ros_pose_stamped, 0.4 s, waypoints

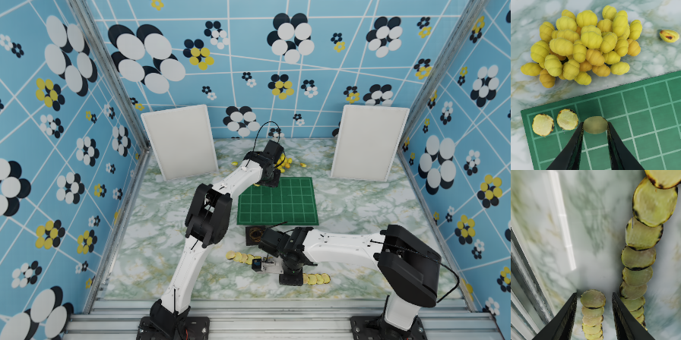R 149 -33 16, 0 3 -100, 100 -6 0, 46. L 507 20 41, 43 -13 -90, -26 -97 2, 31. Camera -114 62 882, 62 1 -78, 0 -100 -1
right_pose: {position: {x: 0.1495, y: -0.0330, z: 0.0162}, orientation: {x: -0.728, y: -0.685, z: -0.012, w: 0.010}}
right_gripper: {position: 0.0462}
left_pose: {position: {x: 0.5066, y: 0.0205, z: 0.0406}, orientation: {x: 0.965, y: -0.125, z: 0.225, w: 0.038}}
left_gripper: {position: 0.0312}

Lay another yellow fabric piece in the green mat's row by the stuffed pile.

right_pose: {position: {x: 0.1450, y: -0.0436, z: 0.0096}, orientation: {x: -0.729, y: -0.685, z: 0.006, w: -0.005}}
right_gripper: {position: 0.0471}
left_pose: {position: {x: 0.5129, y: 0.0225, z: 0.0242}, orientation: {x: 0.966, y: -0.115, z: 0.232, w: 0.024}}
left_gripper: {position: 0.0205}
